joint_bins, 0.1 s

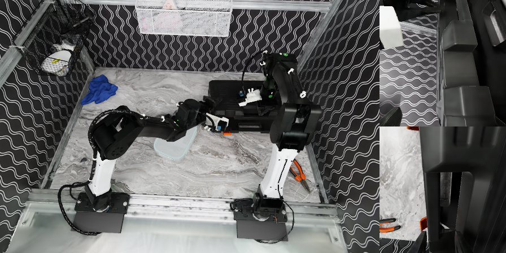R joints -1 118 114 -89 1 -94, 378 -315 153, -7 -1 -100, 100 4 -7, 32. L joints -49 118 67 39 2 75, 383 -136 147, 62 -75 -23, -35 0 -94, 84. Camera -159 -36 855, 53 2 -85, 5 -100 1

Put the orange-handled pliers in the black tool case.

126 112 110 138 128 131 88 128 128 128 128 128 128 229
